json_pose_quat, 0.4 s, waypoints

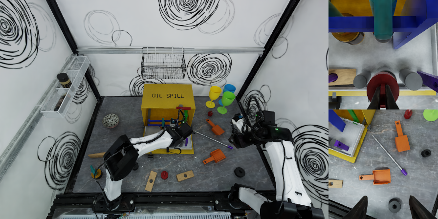R 244 -312 230, 43 16 -89, 35 -94 0, 63. L 306 1 100, 48 0 -87, -2 -100 -1, 6. Camera -119 63 901, 64 -2 -77, -1 -100 1
{"right": {"position": [0.244, -0.312, 0.230], "rotation": [0.043, -0.956, -0.173, -0.234], "gripper": 0.063}, "left": {"position": [0.306, 0.001, 0.100], "rotation": [0.002, -0.968, 0.009, -0.250], "gripper": 0.006}}

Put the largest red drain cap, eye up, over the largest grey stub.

{"right": {"position": [0.244, -0.312, 0.229], "rotation": [0.043, -0.956, -0.174, -0.234], "gripper": 0.064}, "left": {"position": [0.307, -0.001, 0.096], "rotation": [-0.001, -0.966, 0.006, -0.259], "gripper": 0.000}}
